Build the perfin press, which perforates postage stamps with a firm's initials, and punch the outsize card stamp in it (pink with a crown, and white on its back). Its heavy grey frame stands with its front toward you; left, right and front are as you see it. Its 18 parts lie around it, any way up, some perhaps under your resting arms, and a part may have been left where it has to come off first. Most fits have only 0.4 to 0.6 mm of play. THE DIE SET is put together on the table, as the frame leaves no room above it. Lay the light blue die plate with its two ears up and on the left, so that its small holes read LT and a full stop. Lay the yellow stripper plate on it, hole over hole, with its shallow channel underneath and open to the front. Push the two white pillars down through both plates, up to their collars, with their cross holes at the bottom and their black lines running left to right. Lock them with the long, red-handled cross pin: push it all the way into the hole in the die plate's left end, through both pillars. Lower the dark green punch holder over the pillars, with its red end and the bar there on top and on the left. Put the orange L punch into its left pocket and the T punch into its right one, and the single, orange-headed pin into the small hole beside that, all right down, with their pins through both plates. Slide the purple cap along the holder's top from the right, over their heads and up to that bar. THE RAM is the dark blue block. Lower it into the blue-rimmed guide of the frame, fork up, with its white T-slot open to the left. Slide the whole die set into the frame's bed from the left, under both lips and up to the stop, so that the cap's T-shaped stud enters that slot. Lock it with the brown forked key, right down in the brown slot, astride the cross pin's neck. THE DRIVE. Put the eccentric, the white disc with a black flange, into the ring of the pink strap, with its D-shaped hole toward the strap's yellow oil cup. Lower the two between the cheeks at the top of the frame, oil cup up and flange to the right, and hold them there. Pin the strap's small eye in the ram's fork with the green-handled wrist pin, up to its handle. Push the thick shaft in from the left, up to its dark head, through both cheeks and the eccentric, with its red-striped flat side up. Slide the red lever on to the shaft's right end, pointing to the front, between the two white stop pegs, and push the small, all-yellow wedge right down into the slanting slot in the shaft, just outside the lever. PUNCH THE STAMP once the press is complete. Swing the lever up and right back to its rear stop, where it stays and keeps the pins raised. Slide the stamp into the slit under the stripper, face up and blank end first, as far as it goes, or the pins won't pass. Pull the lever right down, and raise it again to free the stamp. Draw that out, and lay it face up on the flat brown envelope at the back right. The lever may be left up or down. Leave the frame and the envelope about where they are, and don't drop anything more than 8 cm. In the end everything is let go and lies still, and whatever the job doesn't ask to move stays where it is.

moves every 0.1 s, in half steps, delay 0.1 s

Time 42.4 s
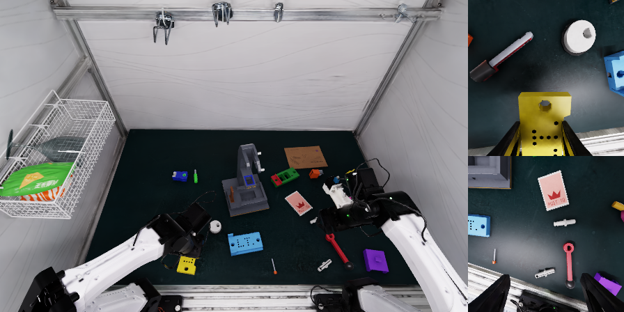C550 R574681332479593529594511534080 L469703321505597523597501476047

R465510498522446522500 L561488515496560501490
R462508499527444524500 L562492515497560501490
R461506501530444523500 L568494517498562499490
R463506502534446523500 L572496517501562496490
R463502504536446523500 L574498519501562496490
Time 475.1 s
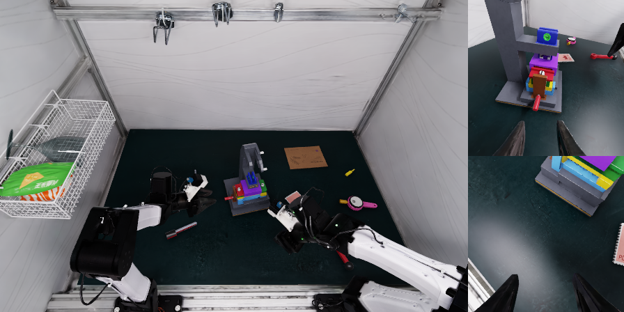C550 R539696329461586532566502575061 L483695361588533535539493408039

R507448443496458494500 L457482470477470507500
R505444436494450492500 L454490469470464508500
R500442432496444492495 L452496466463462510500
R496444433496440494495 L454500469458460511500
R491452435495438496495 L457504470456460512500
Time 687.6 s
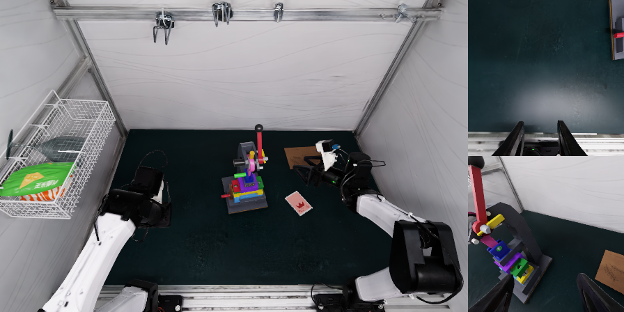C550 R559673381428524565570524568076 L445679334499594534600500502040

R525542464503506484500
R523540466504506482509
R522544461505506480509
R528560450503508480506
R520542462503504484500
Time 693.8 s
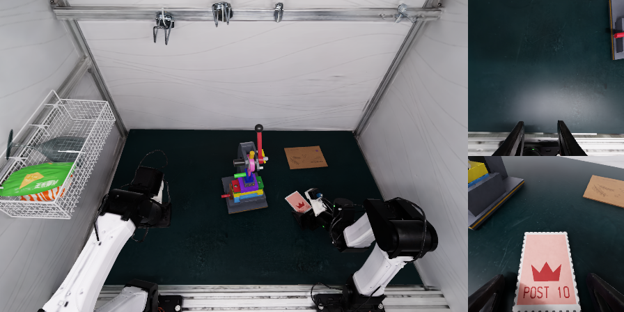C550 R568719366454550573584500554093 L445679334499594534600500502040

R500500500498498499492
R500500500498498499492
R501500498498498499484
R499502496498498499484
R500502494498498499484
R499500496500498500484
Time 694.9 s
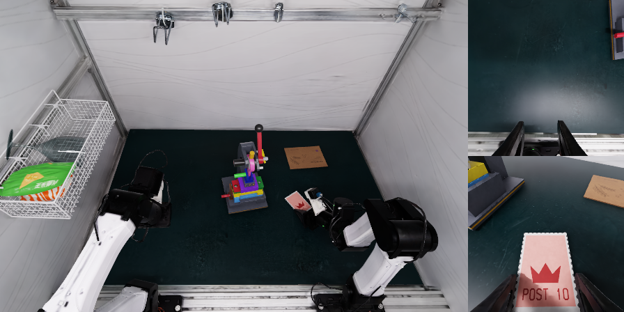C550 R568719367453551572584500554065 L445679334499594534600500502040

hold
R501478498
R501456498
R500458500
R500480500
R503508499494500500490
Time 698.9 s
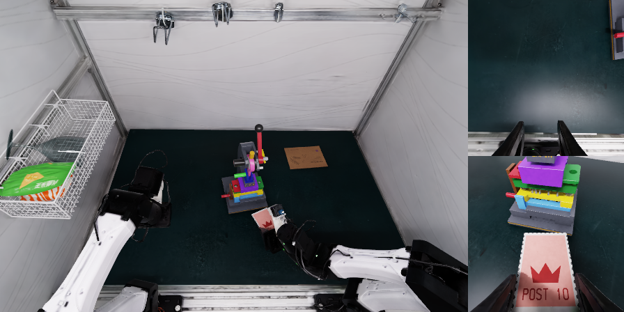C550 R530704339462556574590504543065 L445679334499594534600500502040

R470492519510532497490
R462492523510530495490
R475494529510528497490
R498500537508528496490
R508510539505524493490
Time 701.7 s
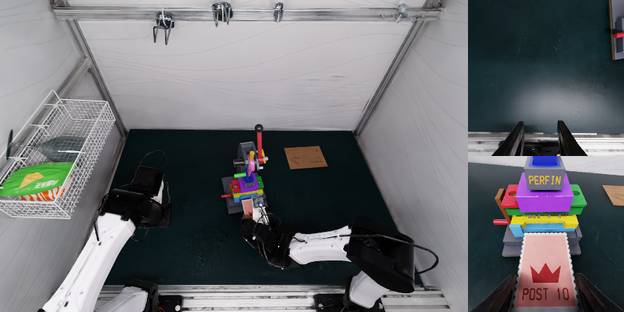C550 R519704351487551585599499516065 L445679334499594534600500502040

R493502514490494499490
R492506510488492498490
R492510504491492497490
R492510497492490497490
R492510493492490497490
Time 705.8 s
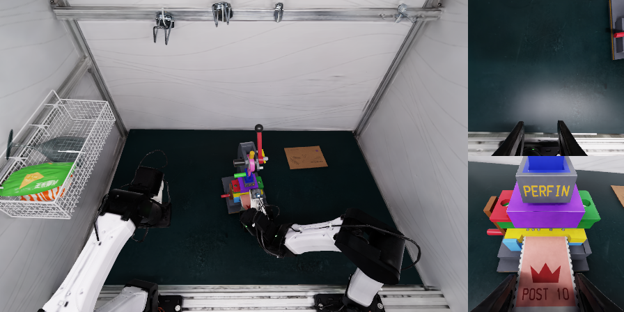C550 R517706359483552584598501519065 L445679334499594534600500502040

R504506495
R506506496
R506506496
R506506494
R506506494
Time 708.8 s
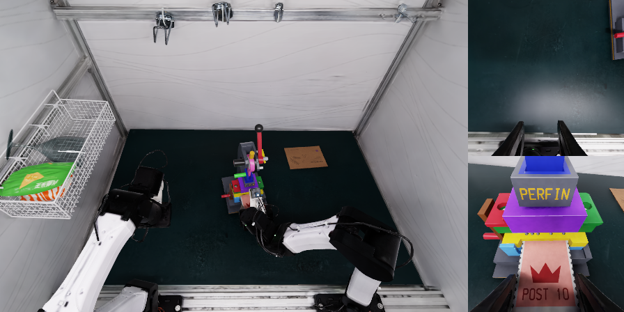C550 R517707361484551585598500518066 L445679334499594534600500502040

R493498525
R493498527
R491498531
R491498531
R493500525
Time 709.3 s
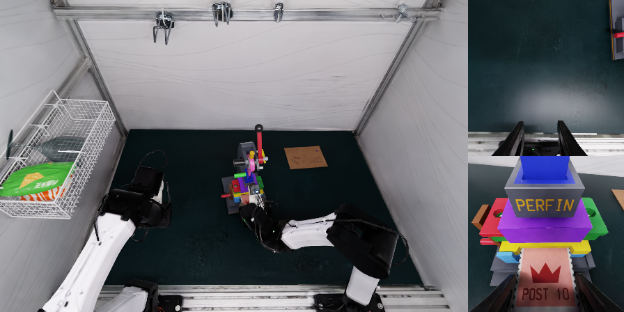C550 R517707364484551584598500518066 L445679334499594534600500502040

R495498521
R494498517
R494500517
R494500517
R494498517
R495500513
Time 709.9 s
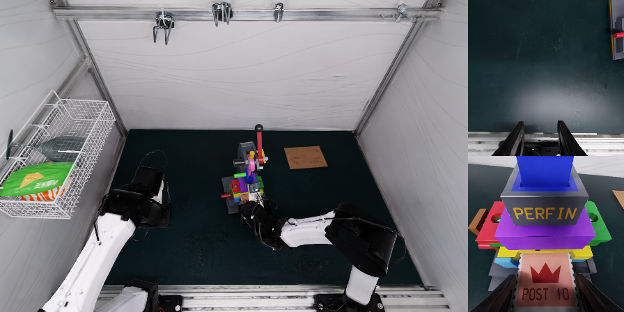C550 R516707366484551584598500518066 L445679334499594534600500502040

R495500507
R497500503
hold
hold
hold
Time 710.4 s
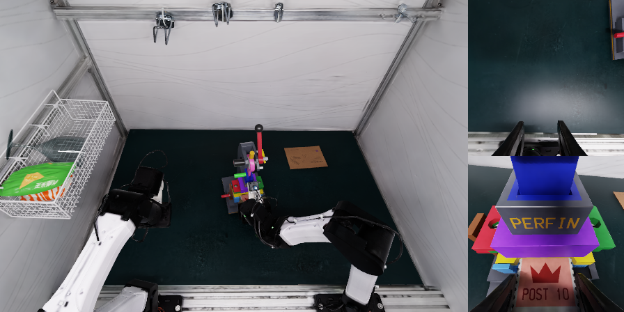C550 R516707367484551584598500519066 L445679334499594534600500502040

R497500501
R497500501
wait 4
R498500499
R498500495499498502500
R498500495499498502514
R498500495499498502514
R498498495501498503509
R496492494
R496490494
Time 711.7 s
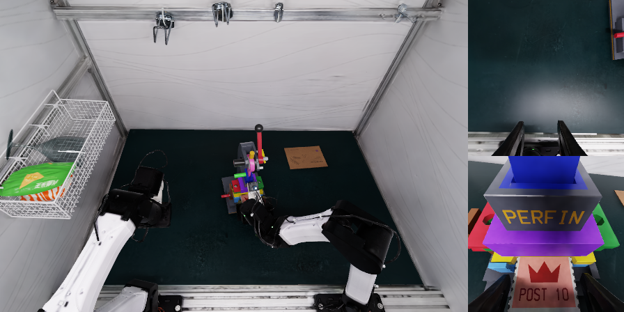C550 R516708367484552584598499519079 L445679334499594534600500502040

R496490494
R501474473
R505458449
R506452445
R507460467503504503500
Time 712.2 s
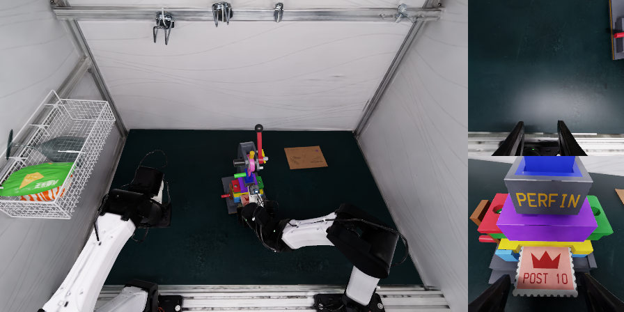C550 R516705360481551584597500523079 L445679334499594534600500502040

R515484488502508501500
R531476466491498497495
R541450436484486497495
R533430435483480507495
R518432447484478516495
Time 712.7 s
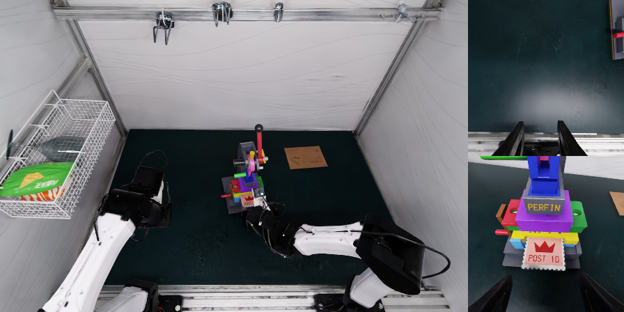C550 R520694354476552582596504526074 L445679334499594534600500502040

R510464459480478514495
R511484462476476513500
R509482474480478514495
R504470482485480520495
R500468489486480521495
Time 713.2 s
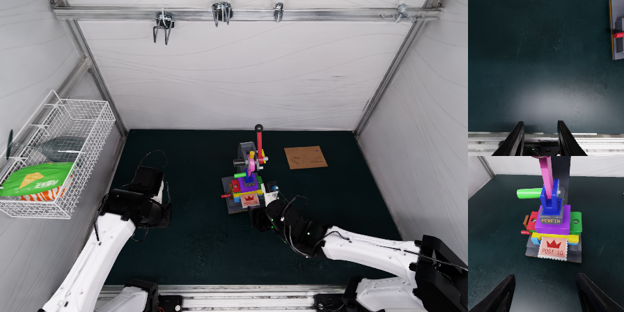C550 R522685349459554573591519537066 L445679334499594534600500502040

R497468490486480521500
R494446504490476528495
R490422516491470537495
R488412523497472539495
R479406522504472537495
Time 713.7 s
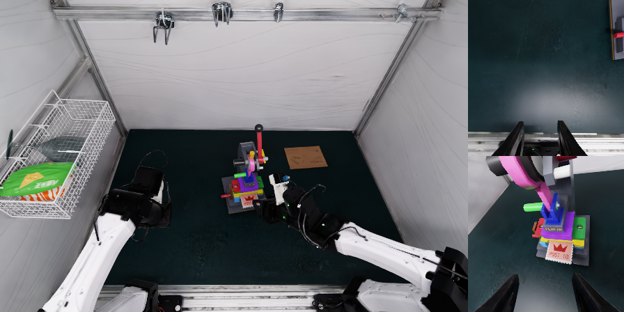C550 R524677354444551566583537542059 L445679334499594534600500502040

R476410515508470532495
R477410517510472531495
R490386541517470538495
R497368556523466542495
R513362572530464540495
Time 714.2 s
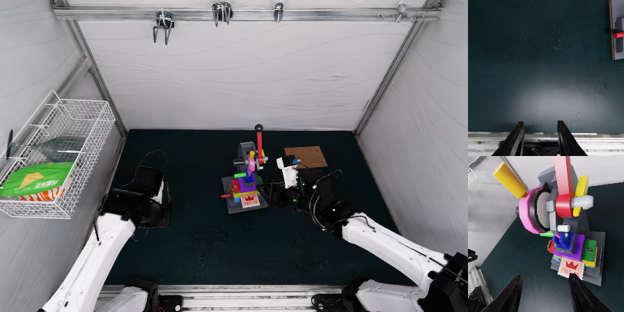C550 R525664361428537559569551552050 L445679334499594534600500502040

R519362572536460538495
R523380561538460530495
R523398550539462522495
R520412539536464517495
R516424544536464513495
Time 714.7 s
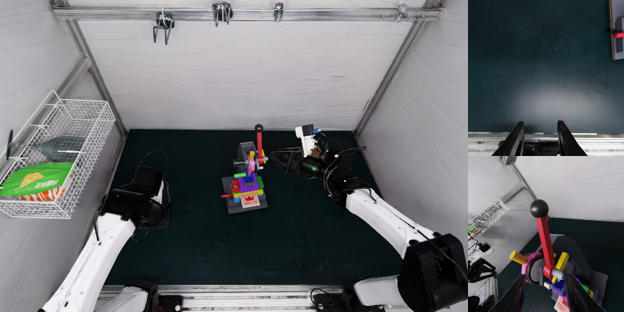C550 R533648378416514552551552568042 L445679334499594534600500502040

R515432548537466511495
R510448537532470507495
R485460518524474504500
R465466503520478503500
R460470499516482502500
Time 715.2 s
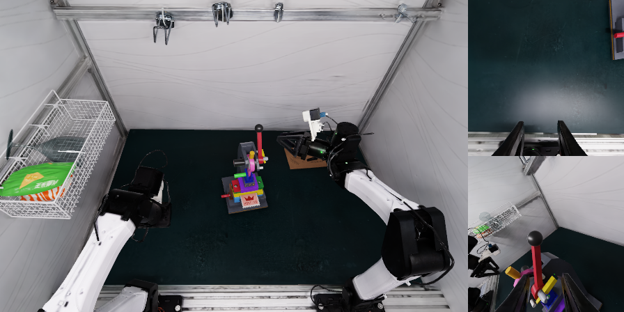C550 R536642387409503541538545581036 L445679334499594534600500502040

R458476498513486500500
R465482503510490501500
R471484505508492501500
R475486506508492501500
R477486507506494500500
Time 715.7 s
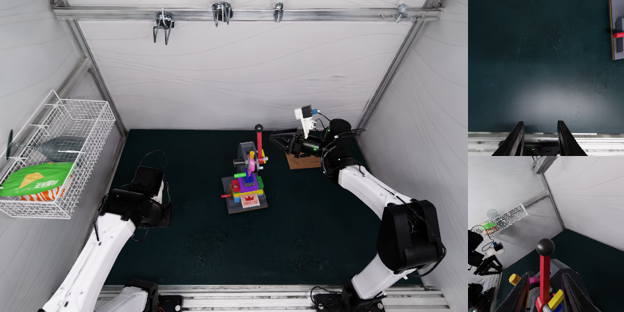C550 R530641387407502536533542584036 L445679334499594534600500502040

R477484507508494501500
R477484505508494501500
R483486505506496500500
R489488502506496500500
R493486502
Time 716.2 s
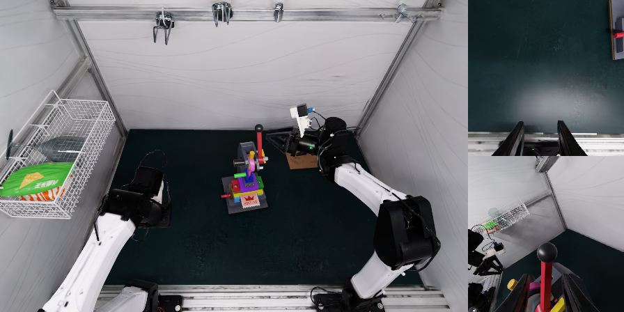C550 R527640388406501534531541585036 L445679334499594534600500502040

R493486502
R493488502
R493488502
R493490502
R496494501
hold
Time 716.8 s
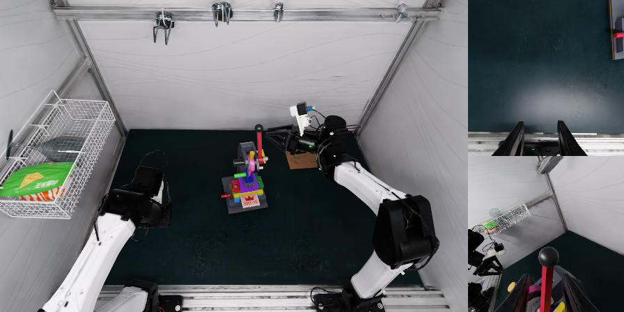C550 R526639388406500533530539587036 L445679334499594534600500502040

hold
hold
hold
R485502507495500502500
R474502514492500504500
R467502516490500505500
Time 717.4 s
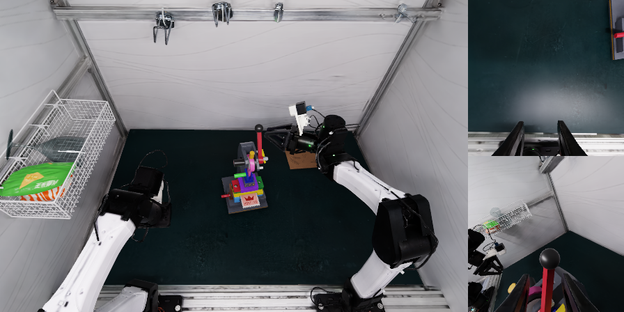C550 R524639388405500531529539587036 L445679334499594534600500502040

R473502516487502506500
R481498517490506505500
R486496516492506504500
R487496514495506502500
R485496512497506503500
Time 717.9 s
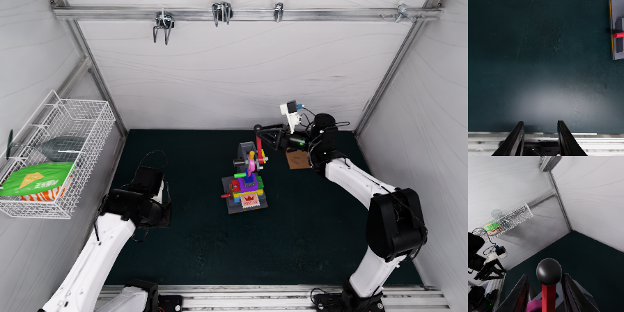C550 R519639390405500530527543586036 L445679334499594534600500502040

R485500512495504502500
R487500512496504501500
R494498511496504501500
R499500508496506501500
R502504507496506501500
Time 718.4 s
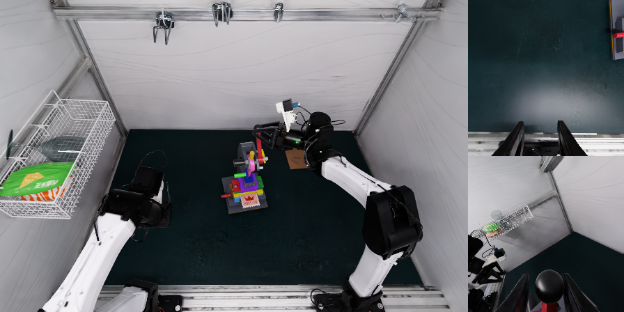C550 R517639391405499530527542587036 L445679334499594534600500502040

R502504505494506500500
R502504505494504500500
R502504505494504500500
R502504505496504501500
R501504503
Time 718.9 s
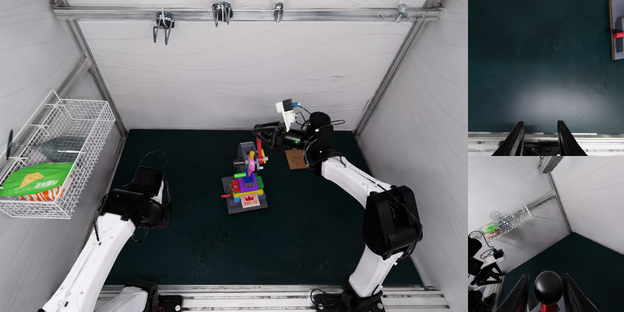C550 R517639392405499531528543586036 L445679334499594534600500502040

hold
hold
hold
hold
R501504498
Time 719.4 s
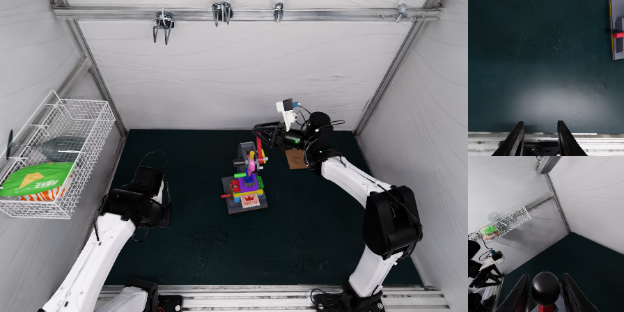C550 R517639392405499532529544585036 L445679334499594534600500502040

hold
R501504498
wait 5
R503494492510500497500
R503492486519500494500
R505488480529500491500
R507478475536500489500
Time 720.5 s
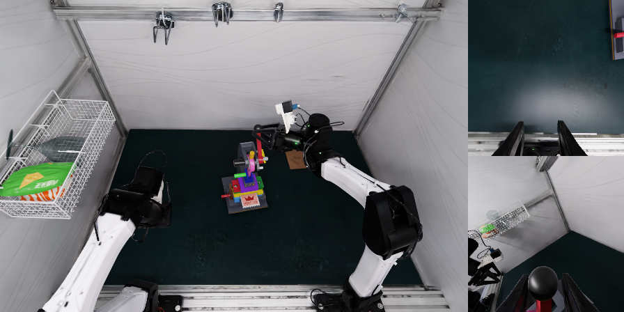C550 R517642391405501532530541586036 L445679334499594534600500502040

R509466463545500486500
R510464455552502484500
R510470448557502484500
R510474448557502482500
R511482451557502482500
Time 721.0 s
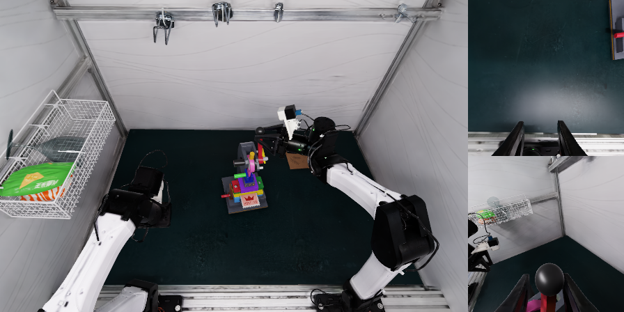C550 R518638384405500532532518593036 L445679334499594534600500502040

R512486453558502480500
R510492453558502480500
R510494453558502480500
R510500455557504482500
R511502457557504482500
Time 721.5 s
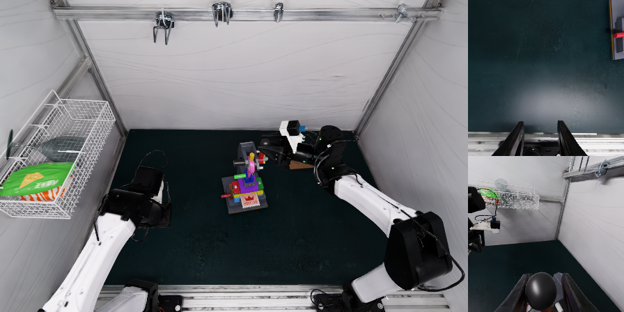C550 R521638374405501532531481593036 L445679334499594534600500502040

R510506459559504483500
R509502461562504481500
R508504465564504482500
R507504467564504482500
R509508469563504484500
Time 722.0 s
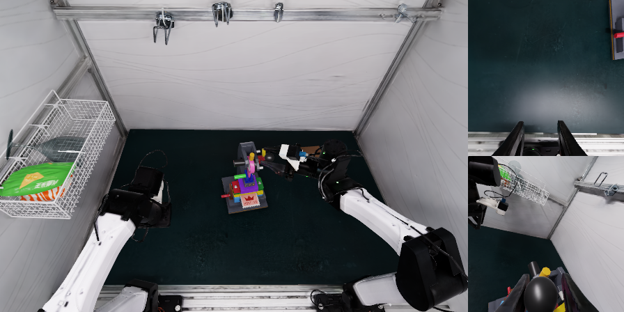C550 R522642365405502533527450582036 L445679334499594534600500502040

R508508471563504484500
R507510473563502484500
R507510475563502484500
R504512476561502483500
R504514476562502481500
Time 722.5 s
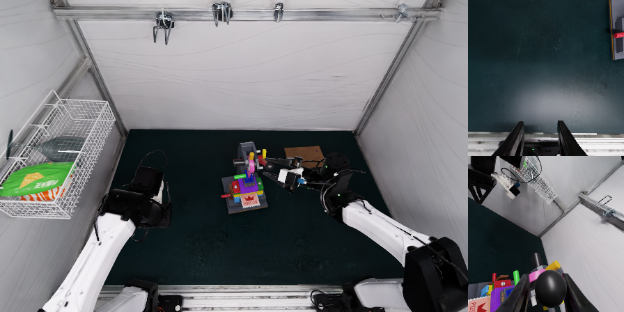C550 R524648360406501534521424562036 L445679334499594534600500502040

R502514477562502481500
R503518480564500482500
R502520484563500484500
R502518488563500484500
R501516490563500484500
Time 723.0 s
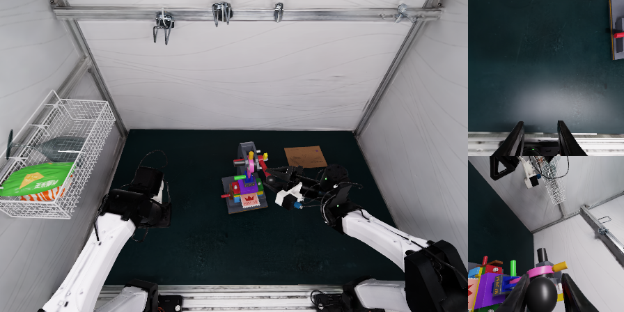C550 R524655356406501534511407534036 L445679334499594534600500502040

R500518494563500484500
R499524497559500483500
R498530499555500483500
R497526501552500484500
R499522502550500486500
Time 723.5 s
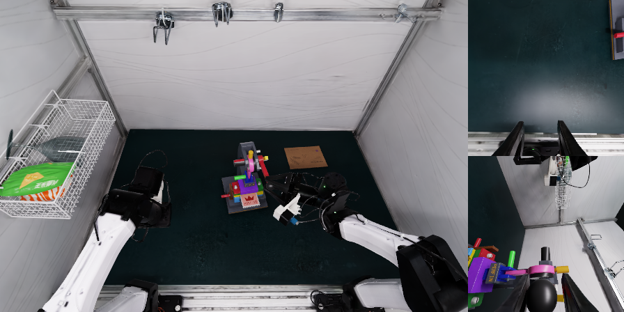C550 R524662354406501533501400505036 L445679334499594534600500502040

R499516504544500488500
R499512504537502492500
R500510506530502492500
R500510506528502493500
R499514508524502491500
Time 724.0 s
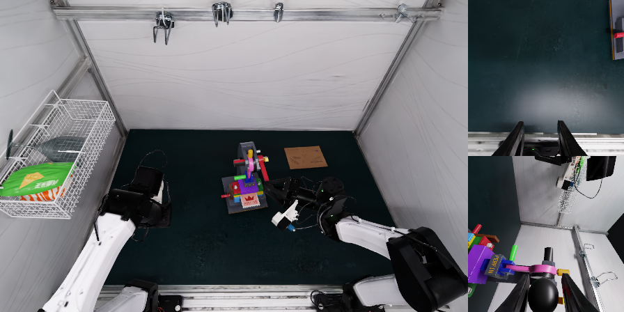C550 R524665354406500533494401485036 L445679334499594534600500502040

R500516506522502493500
R500512506515502495500
R501506504511502498500
R501504504507500498500
R501504504
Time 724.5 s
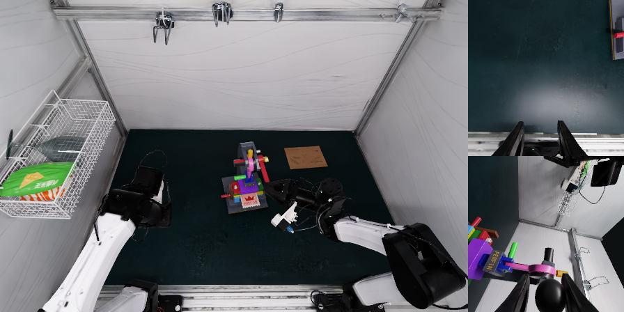C550 R524667355406500534492403478036 L445679334499594534600500502040

R501504504
R501504504
R501502504
R501502504
R501504503
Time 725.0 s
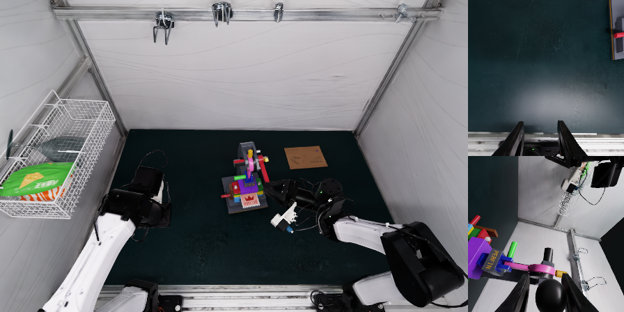C550 R524667355406500534492403475036 L445679334499594534600500502040

R499504502
hold
hold
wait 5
R498490499483500505500
R499478496469500510500
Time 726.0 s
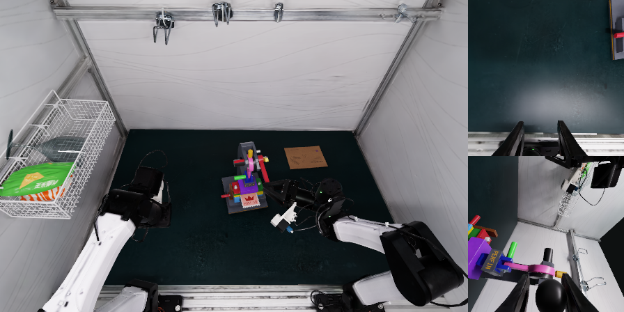C550 R524667355406500533492403476036 L445679334499594534600500502040

R499474496459500513500
R501472496457502515500
R501466496461502516500
R501462496462502517500
R501450498462502518500
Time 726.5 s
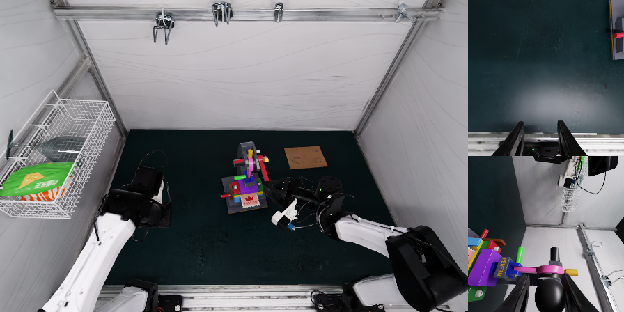C550 R524666355406504533497400503036 L445679334499594534600500502040

R500440500459502522500
R501432503456502523500
R501432503455502525500
R501430504455502525500
R501428504455502525500
